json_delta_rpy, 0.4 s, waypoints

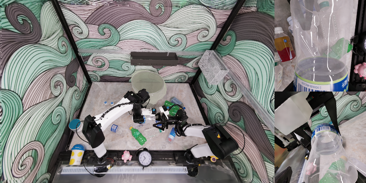R 193 -45 196, -5 100 -1, 85 4 -52, 88. L 209 42 203, -2 -24 -97, -100 0 2, 61. Camera -142 84 913, 64 -2 -77, 0 -100 2

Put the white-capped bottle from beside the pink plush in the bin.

{"right": {"position": {"x": 13.7, "y": 9.8, "z": 4.4}, "rotation": {"roll": 0.5, "pitch": -0.9, "yaw": -3.0}, "grip": 0.94}, "left": {"position": {"x": 0.4, "y": 0.5, "z": 1.4}, "rotation": {"roll": -0.4, "pitch": -0.9, "yaw": -0.1}, "grip": 0.21}}
